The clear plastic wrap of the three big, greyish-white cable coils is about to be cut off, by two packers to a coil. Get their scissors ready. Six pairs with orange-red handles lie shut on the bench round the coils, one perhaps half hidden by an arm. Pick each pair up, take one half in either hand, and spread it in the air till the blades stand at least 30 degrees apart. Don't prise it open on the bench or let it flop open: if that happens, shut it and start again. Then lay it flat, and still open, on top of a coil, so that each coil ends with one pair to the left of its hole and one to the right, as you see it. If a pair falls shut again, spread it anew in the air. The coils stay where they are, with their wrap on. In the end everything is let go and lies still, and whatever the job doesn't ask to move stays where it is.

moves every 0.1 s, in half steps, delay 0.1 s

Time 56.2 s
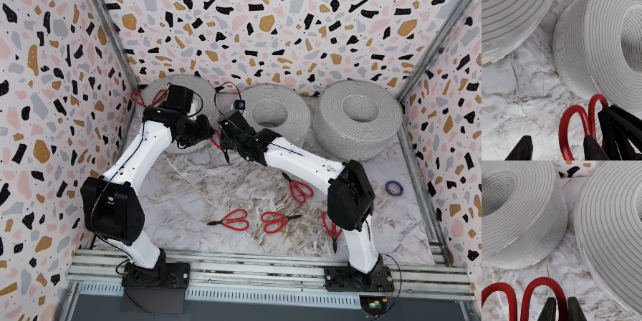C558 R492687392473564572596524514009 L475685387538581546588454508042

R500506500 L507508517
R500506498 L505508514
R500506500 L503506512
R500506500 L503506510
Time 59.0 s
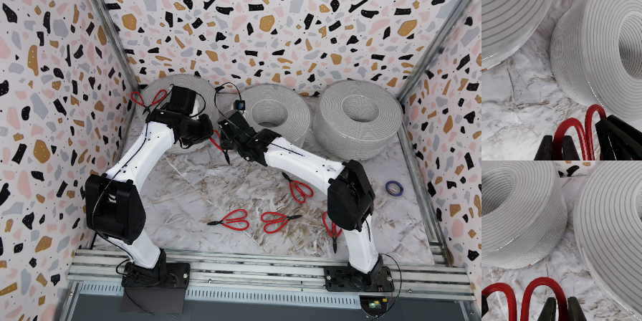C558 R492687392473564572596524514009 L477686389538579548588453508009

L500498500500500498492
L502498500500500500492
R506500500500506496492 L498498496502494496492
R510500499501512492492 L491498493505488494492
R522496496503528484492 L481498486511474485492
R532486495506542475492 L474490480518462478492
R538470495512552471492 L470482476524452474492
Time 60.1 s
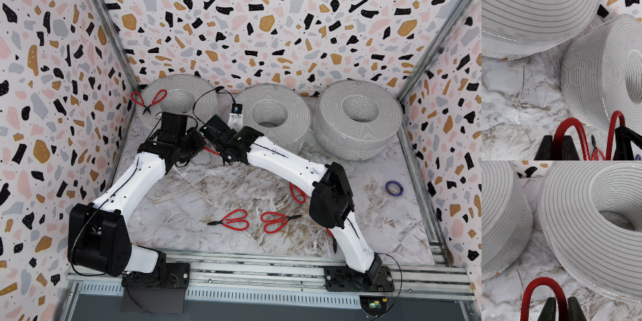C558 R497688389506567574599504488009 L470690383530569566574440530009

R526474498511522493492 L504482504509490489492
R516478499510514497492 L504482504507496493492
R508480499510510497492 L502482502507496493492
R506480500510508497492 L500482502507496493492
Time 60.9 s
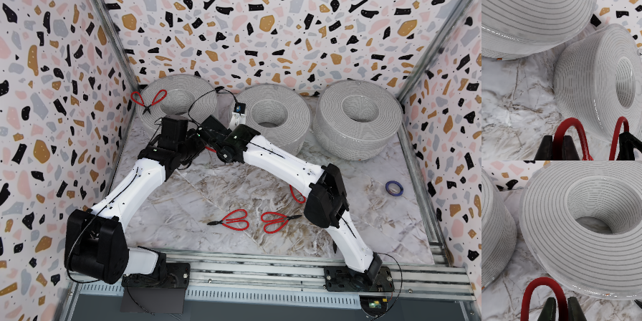C558 R501685389517563576598500478009 L471688383530565570570435531009

L500494502
hold
hold
R496502498
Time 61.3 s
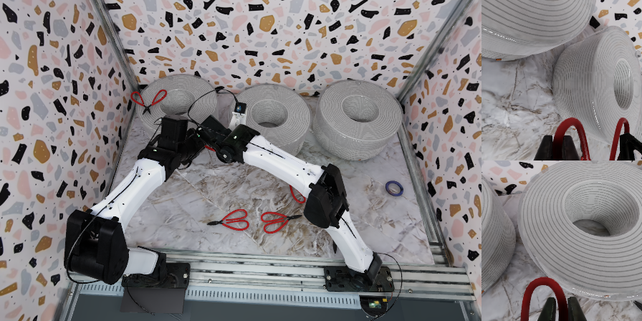C558 R501685389518561577597501477009 L471688383530565570569434531009

R496502498
R496502498
R496504498
R496504498
R496504498
R496504498
R496504498
R496504498
R498502498
R498502498
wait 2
L500498500500502500534
R498502498 L500498500500502500534
L502498500500502500525
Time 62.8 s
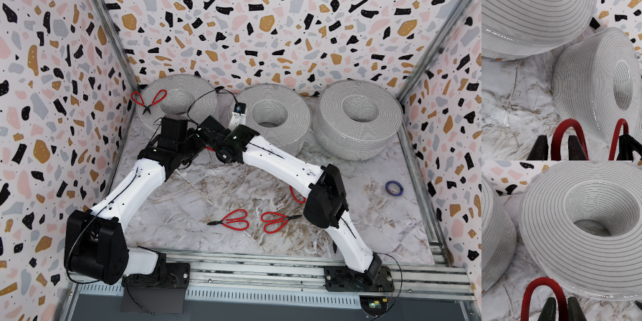C558 R500685389517561577597501477009 L471688383530565570568434532029

R509500507
R513498511
R511498509
R511498509 L498496498
R511498509 L494492496
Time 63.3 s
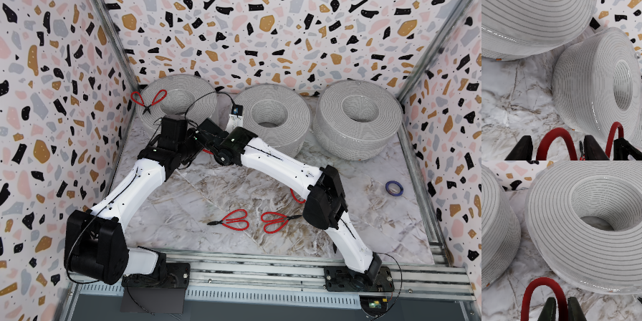C558 R499685387516562577598501479009 L471688383530564570568434532042

R506498505 L483474485502506504500
R504498504 L470458474504510506500
R512498505 L472464450513532513500
R525498508 L484482429522554520500
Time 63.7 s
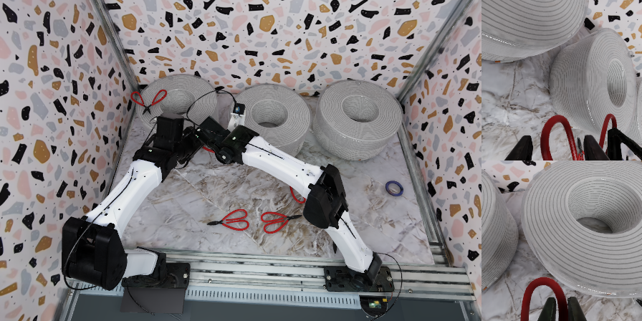C558 R500685388517562577597501478009 L469682382532562572569433527042

R564498521500502500492 L517526414526576528500
R599486528500506500492 L541566410527588534500
R634458543504512506492 L558586419531596536500
R649438556509516511492 L564582429539598533500
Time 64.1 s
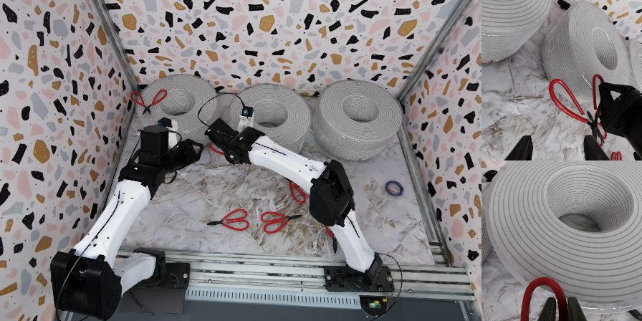C558 R511692392523564573597494474009 L470683370548557567580440493042

R657442559511518511492 L569572434545600530500
R657456559509516507492 L573566436549600530500
R651468558506516505492 L579568435550602528500
R647472560504514504492 L583580433546602528500
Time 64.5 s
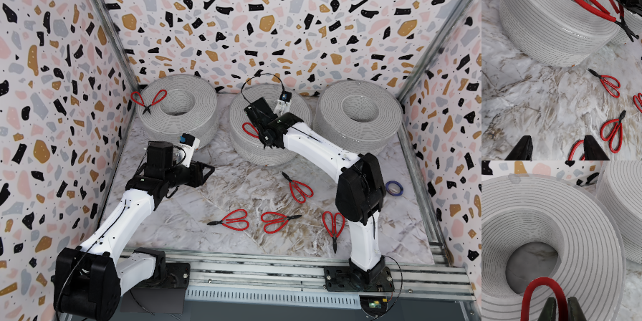C558 R539687403532563571592497460009 L478694360567555551574458447042

R646468562504514504492 L581590429544600529500
R646462564506514504492 L579592429544598529500
R644460569506516504492 L575592430544592525500
R641458575506516504492 L571594432540586523500
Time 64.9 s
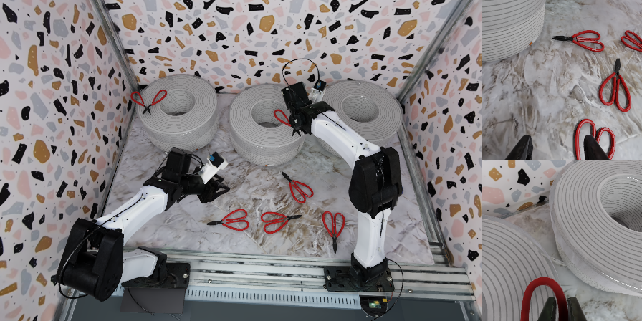C558 R567687413542564565585496448009 L490707352577558526543482411042

R629466582506514502492 L556590443530564518500
R623490578500514500492 L542586454521546510500
R606516566494510498492 L520574470512526505500
R591526557494508500492 L505566482506512504500
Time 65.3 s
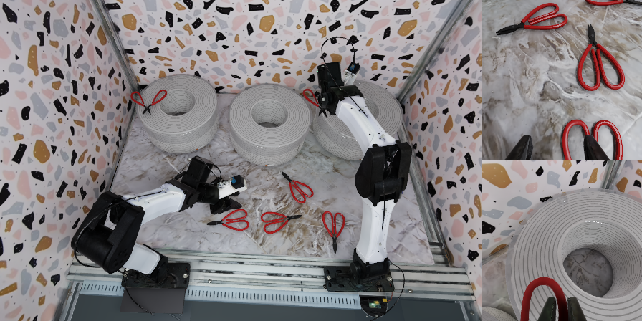C558 R592681427550560562577500437009 L500718344578562509512499401042

R564538541494504500492 L497544490504506502500
R543542533 L495528490
R516548519 L493522489
R501546514 L493524485494502504500
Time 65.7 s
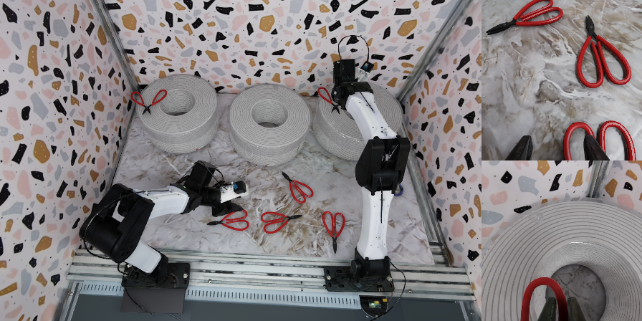C558 R605688433554562556573497432009 L501722345579561509509504400042

R491538511502496502492 L490526481492502505500
R489530509 L490528481490502505500
R487512511506496502492 L491526483492500505500
R489508507504496502492 L495518486494500504500
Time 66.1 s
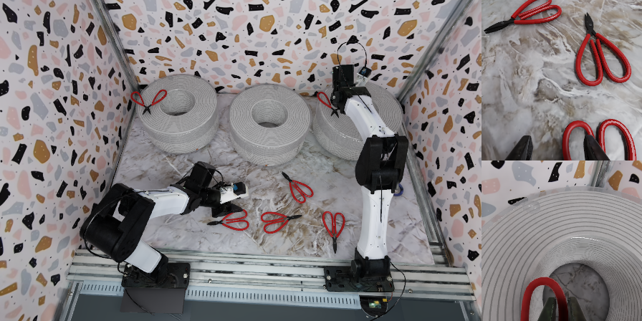C558 R606694434554563556574497433009 L501724344578561509509503400042

R490508505 L497508492
R490504503
R490504503
R490504503
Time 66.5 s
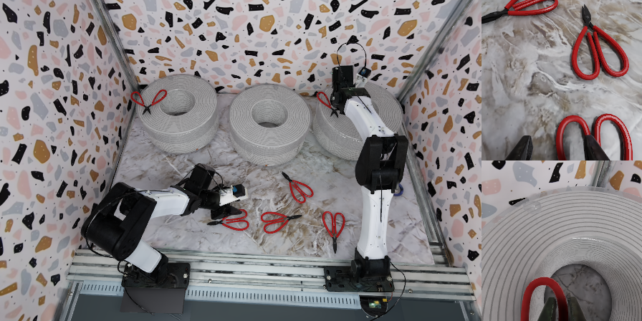C558 R606694434554562557574497433009 L500725343578562508509501400042

R492502501
R494498500
R496496500
R498494500
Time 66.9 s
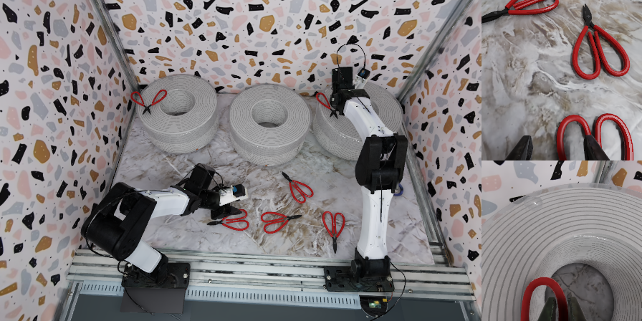C558 R605696435553563557574498433009 L500725343578563508509502400042

R500494500
R500494498
R500494498
R500494498
R500494498
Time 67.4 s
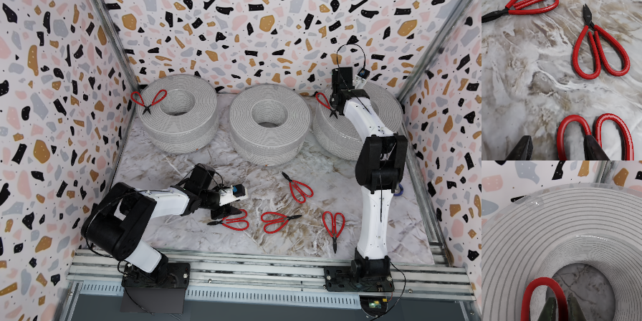C558 R605696435553563557575498433009 L500725343577563508509502400042

R500494498
R500494498
R500494498
R500494498
R500494498
R500494498
R500494498
R500494498
R500494498
R500494498
R500494500
R500496500
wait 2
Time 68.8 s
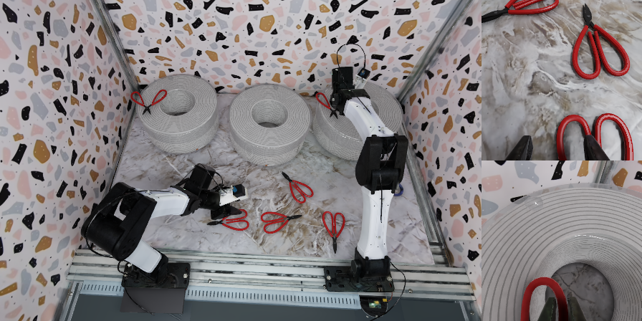C558 R605695434553563557575498433009 L500725343577563508509502400042

R500496502502500500514 L502506500498502500480
R500496502502500500514 L504512500498502500480
R500494502502500500512 L508520499498502500489
L510524501
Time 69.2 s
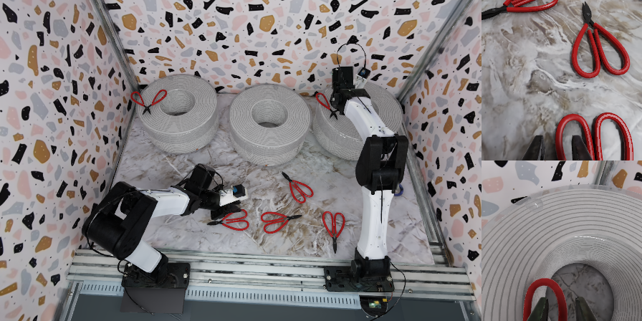C558 R605694434553562558575498433021 L500726342577563507509500400022

R500492502 L510524503
R500486502 L509522507
R500468502 L509520509506500496500
R500454502 L507516509506500496500
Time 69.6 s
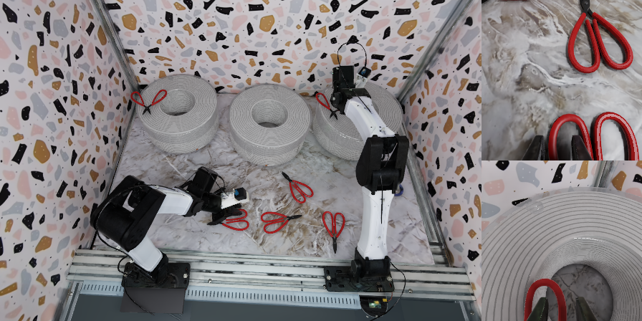C558 R605693434553562558575498433021 L501731341577564505508499400022

R500454502 L507512509506500496500
R500468498 L505506510
R500494496492500501500 L505502510
R500512494490500499500 L504500506
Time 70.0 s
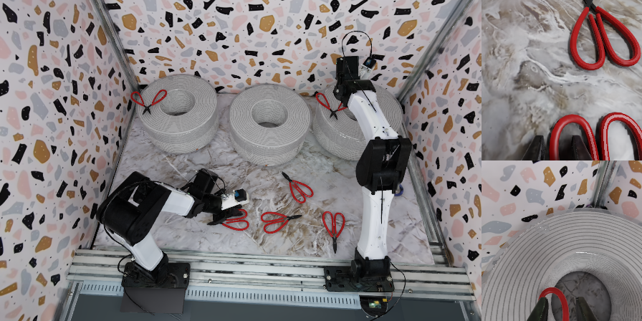C558 R605683435553560560575501433021 L501733342577563506508500400022

R500522496490500499500 L502500506
R500528498492500499500 L502500504
R500524502494500500500 L502502504
R498524502
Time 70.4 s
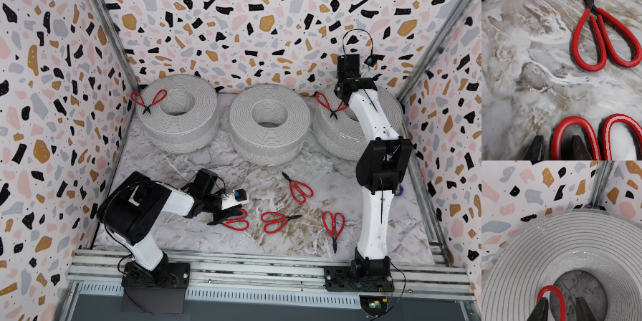C558 R605682435553561559575500433021 L501733342578563507508501400022

R498524502
R500522504
R500520504
R498520504
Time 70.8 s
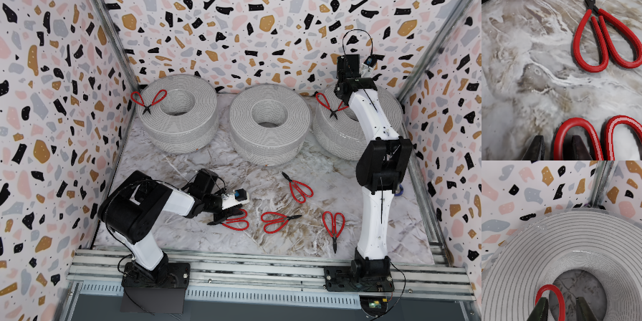C558 R605683434553561559575500433021 L502733343578562507508501400022

R498518504
R500512502
hold
R500496500
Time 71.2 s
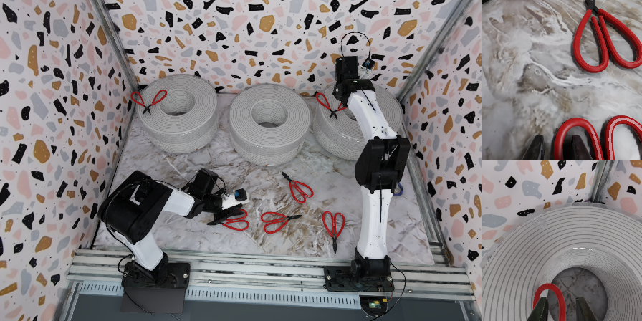C558 R605686435553562557575498433021 L502733343578562507508501400022

R500496500
R500496500
R500496500
R500496500
R500496500
R500496500
R500496500
R500496500
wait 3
R485494489500500500521 L500500498498500502478
R470492478500500500521 L500502498498500502478
R432486449499494508511 L498502500500500502491
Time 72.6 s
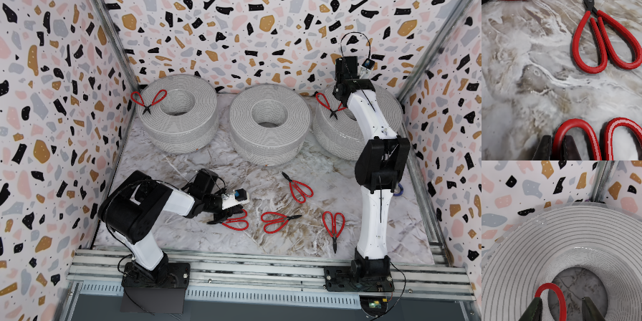C558 R605686434552563557575498434036 L502733343578562507508501400010

R398470424499490516500 L498502500500500502491
R372446404502484526500 L498494500500500502491
R361436397503480534500 L498488500
R361448389499480538500 L498460500500498502491
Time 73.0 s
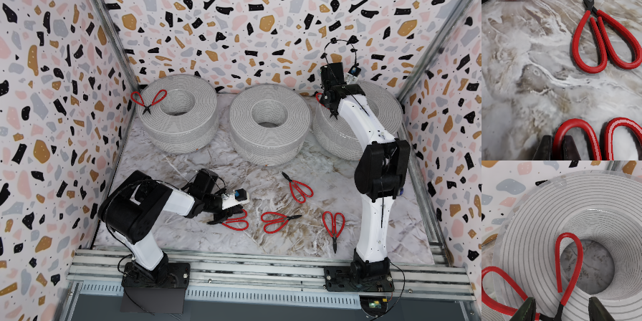C558 R588685424543568559580502440042 L502733342578562506508500400010

R362468387493480541500 L498432500500496500491
R362484385487478539500 L501402518500482496491
R360490383485478539500 L505384538499466492491
R360488383485478539500 L500382570493446489491
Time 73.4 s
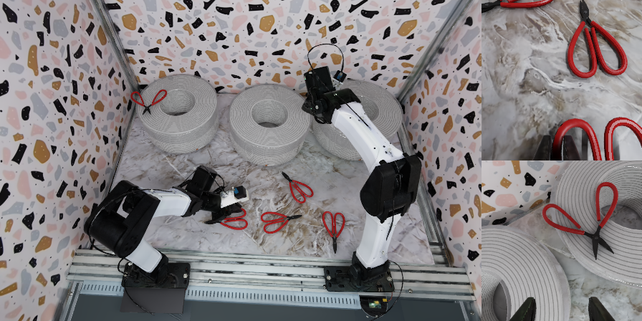C558 R564677408521574564586518451042 L501725342577563508511498401010

R360484381485478539500 L494384595485430487491
R362484383485478539500 L488388623483418485491
R362486383485478539500 L481390640483412483491
R371494390485482535500 L474392651485408483491
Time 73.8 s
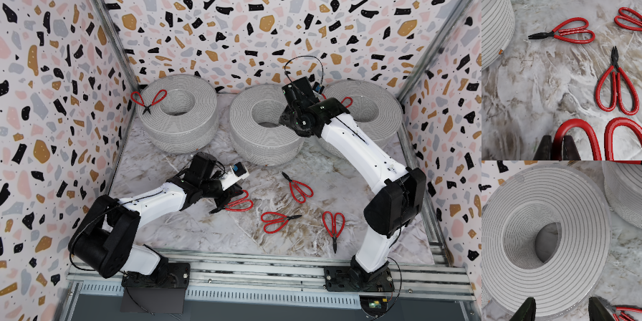C558 R540673392497578562587533464042 L501710353574562525539490409010

R375500398485484533500 L472394651485408483491
R404516424488490523500 L473408635487420485491
R428528448489496515500 L472420619489430487491
R458532475495502508500 L473438588493450491491
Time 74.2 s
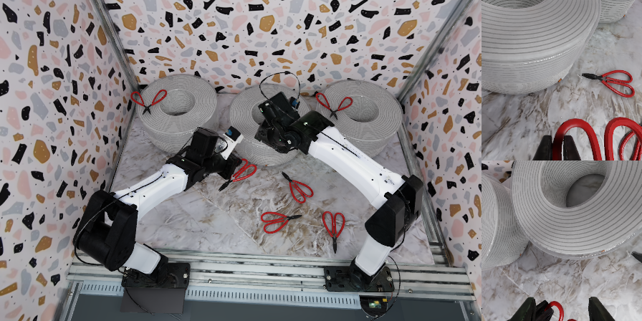C558 R519674377478580556585543471042 L500697373563561547570480432010

R473530494498504506500 L477448568497466492491
R488528503 L482460546502478494491
R494522502 L487468533506486496491
R496516502 L490468525510490495491
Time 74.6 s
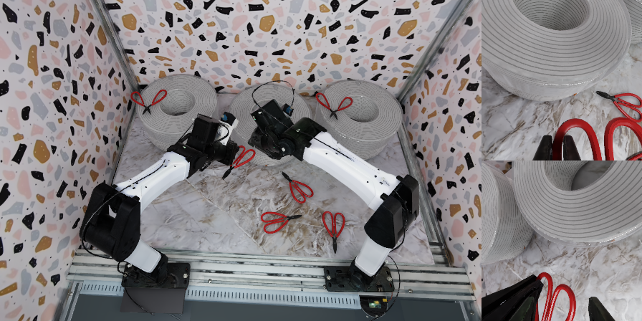C558 R515676375476579556583547470042 L498693380557564552579475444010

R498518500 L494466527512492495491
R500518498 L494464527512492495491
R500520498 L494464527514492495491
R502516498 L496464524512494495491
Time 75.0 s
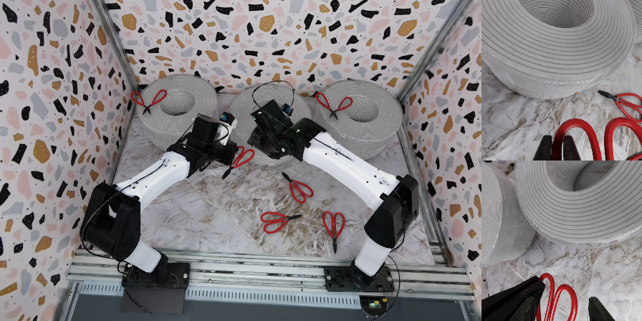C558 R515676376475579556583548470042 L497693380555564553580475446010

R502514500 L500470520512496495491
R502508502 L501476514510498495491
R502504502 L503484508506500498491
L500490502
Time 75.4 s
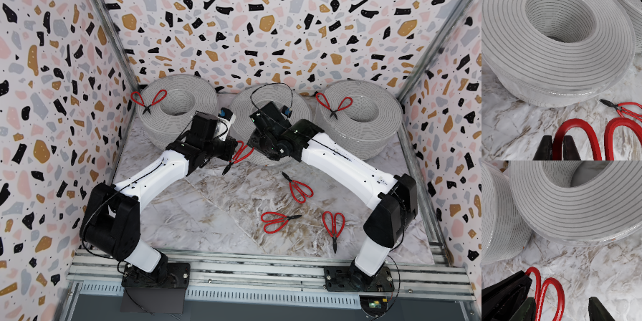C558 R515678375476580555583546469042 L497690383555561557581476447010

L500494500
L500496498
hold
hold
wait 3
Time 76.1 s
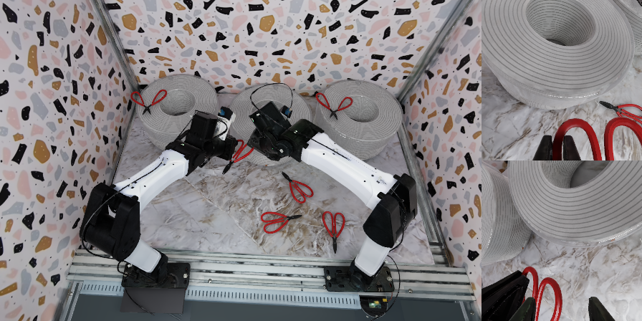C558 R515678375477580555583546469042 L497690384555561557581476447010

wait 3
R492508499498502500500
R484516495498504502500
R478526496498504502500
R474530496498506502500
R480528500
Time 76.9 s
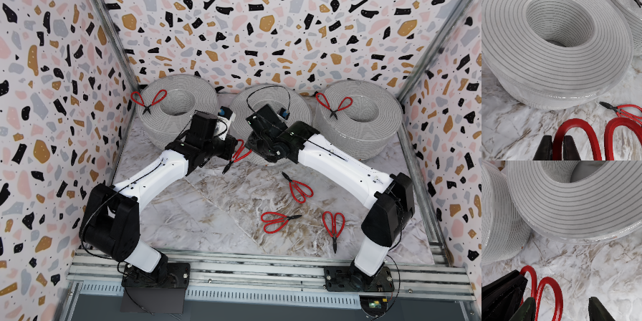C558 R512681375477580555583546468042 L497689384555560558581476447010

R484522503
R492512503
R496504502
hold
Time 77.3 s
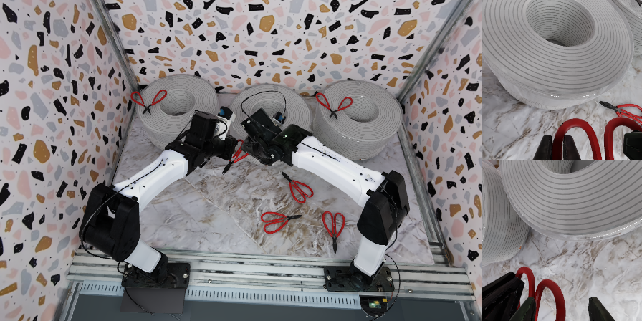C558 R511684375478580555582546466042 L497689383555561557581476447010

hold
R498504500
R498504500
R500504500
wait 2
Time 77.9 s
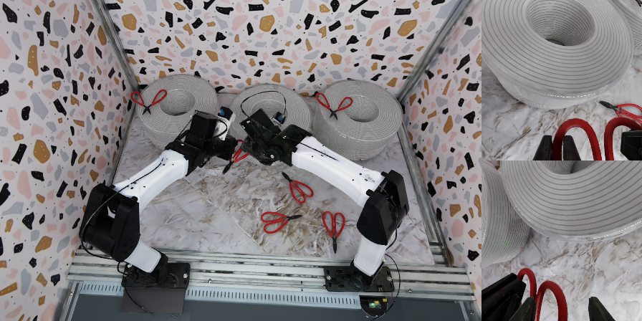C558 R510684375478580555582546466042 L497689383555561557581476447010

hold
hold
R498500498500498500460
R498502498500498500460
R498502498500498500480
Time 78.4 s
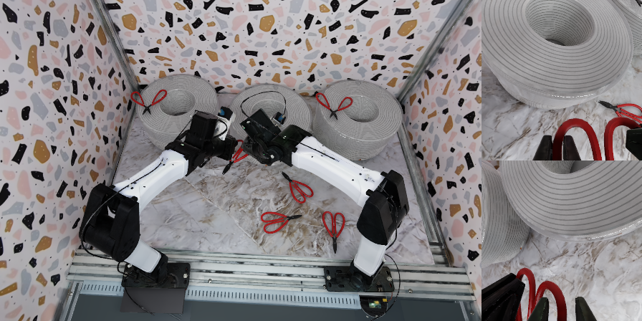C558 R510684375478580555582546466015 L496690383555561557581476447010

R500500498498500500492
R500500500498500500492
R500500500500500500492
R504500496502506504492 L496498502504494504491
R507500491507512507492 L492496503505488508491
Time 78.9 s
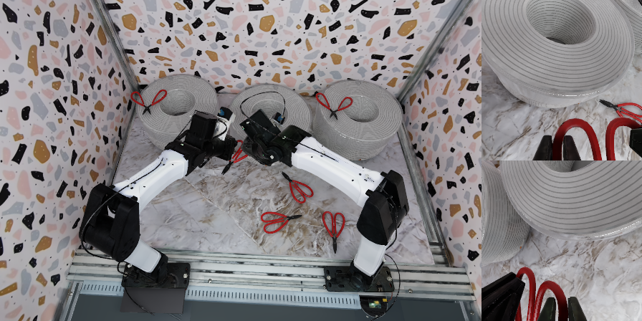C558 R510684375478580555582546466009 L496690383555561557581476447010

R514500481515528513492 L478494504507472515491
R524496470521540516492 L468486505512460521491
R529492464524548520492 L462476503518450525491
R527492464526552524492 L454470506522444526491
